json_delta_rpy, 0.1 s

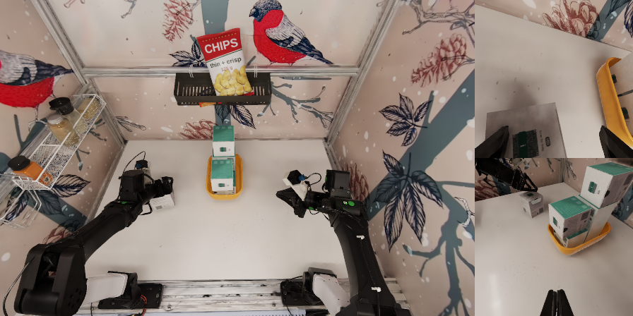R 250 -198 245, 45 78 -43, 87 -50 0, 0. L 376 252 139, 80 -16 -58, 2 -96 30, 87. Camera -117 -47 874, 64 -1 -76, -2 -100 0

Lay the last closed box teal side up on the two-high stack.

{"left": {"position": {"x": 1.0, "y": 1.5, "z": 1.5}, "rotation": {"roll": 0.7, "pitch": 3.6, "yaw": 0.4}, "grip": 1.00}}
